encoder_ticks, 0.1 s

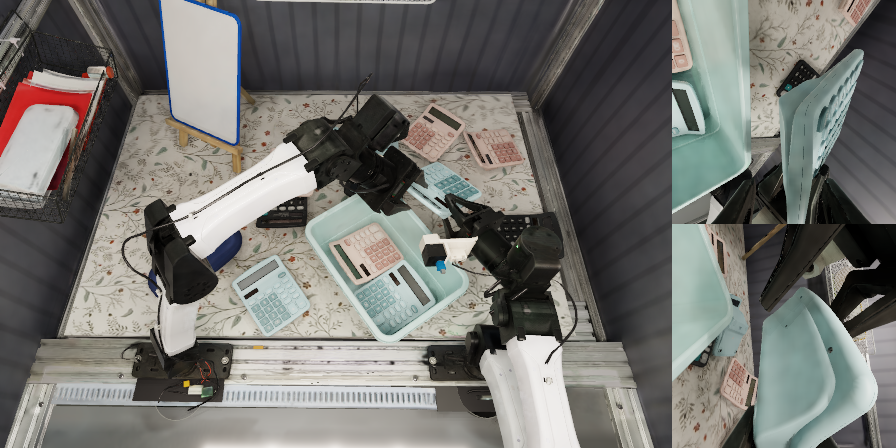R joints -4 24 20 -4 -34 -84, 244 -220 230, 85 52 -13, 21 -9 97, 26. L joints -55 115 119 -55 18 -98, 255 -151 253, 8 -68 -73, 57 -57 59, 44. Camera -126 -18 870, 46 1 -89, 1 -100 0
2002,2319,2275,1998,1662,1090,26,1418,3351,3403,1420,2249,936,44

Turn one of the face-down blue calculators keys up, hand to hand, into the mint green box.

2002,2319,2275,1998,1662,1090,0,1418,3375,3407,1448,2260,919,44
